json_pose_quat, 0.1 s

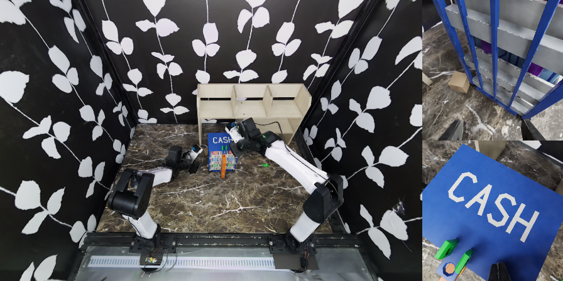R 376 -51 221, 50 35 -79, 57 -82 0, 2. L 385 115 89, 55 -68 -49, -78 -62 -2, 58. Camera -134 55 883, 64 0 -77, 1 -100 1
{"right": {"position": [0.376, -0.051, 0.221], "rotation": [0.096, -0.903, -0.284, -0.307], "gripper": 0.002}, "left": {"position": [0.385, 0.115, 0.089], "rotation": [0.211, 0.775, -0.380, 0.458], "gripper": 0.058}}

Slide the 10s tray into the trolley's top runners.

{"right": {"position": [0.367, -0.057, 0.216], "rotation": [0.092, -0.909, -0.285, -0.291], "gripper": 0.003}, "left": {"position": [0.402, 0.113, 0.081], "rotation": [0.248, 0.738, -0.438, 0.450]}}
